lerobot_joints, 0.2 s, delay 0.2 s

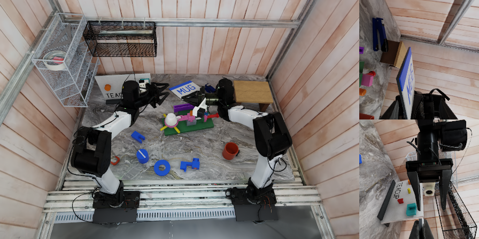R joints 20 107 66 37 -65 -79, 384 -1 242, 8 100 -4, 26 2 96, 5. L joints -14 94 58 27 41 -93, 430 81 251, 56 -82 -13, 19 -2 98, 46. Camera -180 50 950, 54 -3 -84, -3 -100 2
{"right_j1.pos": 20.2, "right_j2.pos": 106.8, "right_j3.pos": 65.6, "right_j4.pos": 36.8, "right_j5.pos": -64.8, "right_j6.pos": -79.2, "right_grip.pos": 5, "left_j1.pos": -14.2, "left_j2.pos": 94.2, "left_j3.pos": 57.8, "left_j4.pos": 27.4, "left_j5.pos": 41.1, "left_j6.pos": -93.0, "left_grip.pos": 49}

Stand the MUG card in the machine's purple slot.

{"right_j1.pos": 20.1, "right_j2.pos": 105.8, "right_j3.pos": 65.5, "right_j4.pos": 40.4, "right_j5.pos": -64.4, "right_j6.pos": -79.3, "right_grip.pos": 0, "left_j1.pos": -14.2, "left_j2.pos": 94.2, "left_j3.pos": 57.8, "left_j4.pos": 27.4, "left_j5.pos": 41.1, "left_j6.pos": -93.0, "left_grip.pos": 48}
